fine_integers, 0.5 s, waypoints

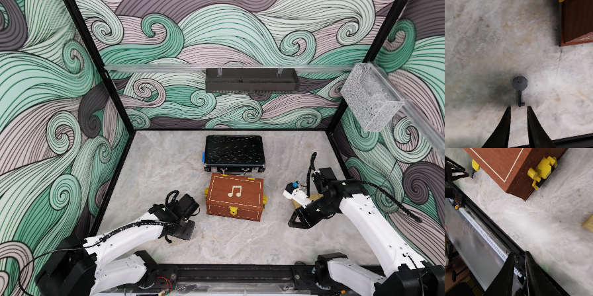R 146 -200 142, -3 50 -87, 51 -74 -44, 19. L 158 195 37, 24 -5 -97, -26 -97 -1, 25. Camera -139 40 871, 65 1 -76, 0 -100 0
14568,-19986,14220,-25317,-7007,-1524,1870,15770,19459,3729,30730,-4100,3841,2505

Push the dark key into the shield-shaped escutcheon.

14572,-19992,14220,-25318,-7002,-1525,1936,16130,19189,1322,30581,-4201,4011,2422
